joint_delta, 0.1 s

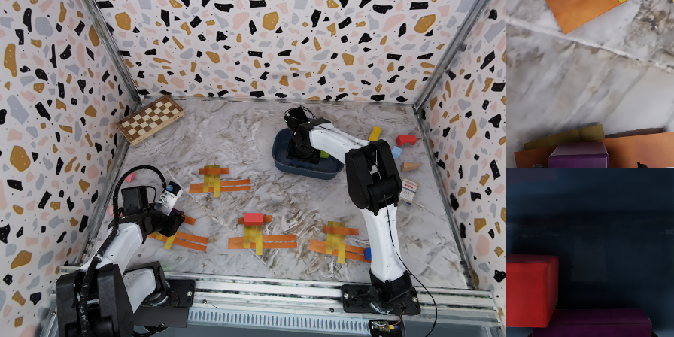R joints 26 130 99 -44 12 37, 461 -123 25, 32 -8 -94, -23 -97 1, 59. L joints 13 60 17 -19 21 32, 224 293 32, 51 -26 -82, -42 -91 2, 49. Camera -143 18 893, 54 3 -84, 3 -100 -2

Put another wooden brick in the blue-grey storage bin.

R500500486506501489489 L496504499517484486501
